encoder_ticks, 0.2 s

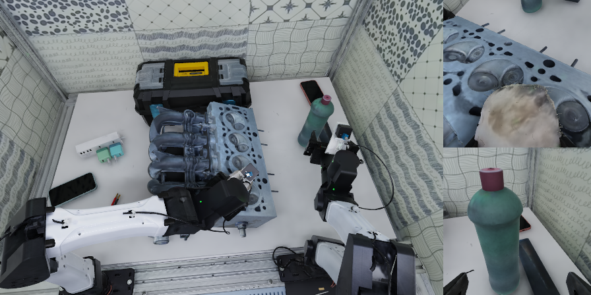R joints -17 61 13 39 0 0, 331 -400 163, 95 -28 -17, -28 -96 0, 87. L joints -76 94 69 -23 -31 -6, 193 -96 166, 61 -44 -66, -74 -62 -28, 56. Camera -90 -45 826, 53 -3 -85, -8 -100 -1
1855,2745,2200,2491,2049,2053,87,1179,3117,2838,1785,1700,1982,56

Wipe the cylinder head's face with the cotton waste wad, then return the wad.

1855,2745,2200,2491,2049,2053,88,1101,3108,2803,1704,1649,1878,50
